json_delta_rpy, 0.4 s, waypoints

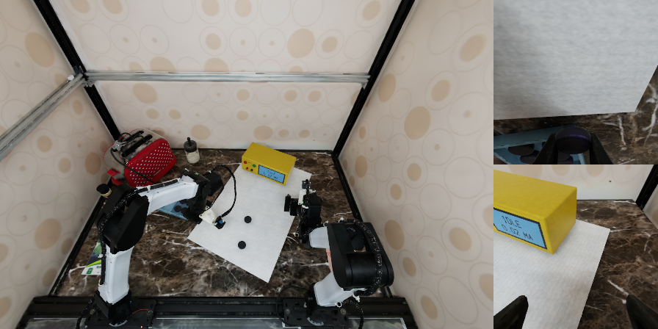R 389 -310 88, 90 -8 -42, -7 -100 4, 94. L 312 112 42, 3 18 -98, -89 46 6, 28. Camera -115 -70 845, 67 -2 -74, -1 -100 2

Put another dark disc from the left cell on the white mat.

{"right": {"position": {"x": 0.0, "y": 0.0, "z": 0.1}}, "left": {"position": {"x": -48.5, "y": -119.4, "z": 4.8}, "rotation": {"roll": -1.6, "pitch": -2.3, "yaw": 1.9}, "grip": 0.23}}
